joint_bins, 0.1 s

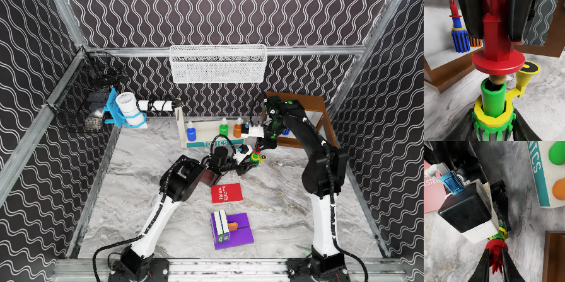R joints 14 131 127 -80 -19 -66, 440 -138 137, 3 34 -94, 99 -15 -3, 15. L joints -36 148 85 54 38 6, 442 -132 39, 29 -95 -13, -96 -29 0, 44. Camera -122 51 888, 62 1 -78, 0 -100 -1

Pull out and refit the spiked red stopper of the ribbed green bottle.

128 129 133 125 128 128 0 128 128 128 127 128 128 89
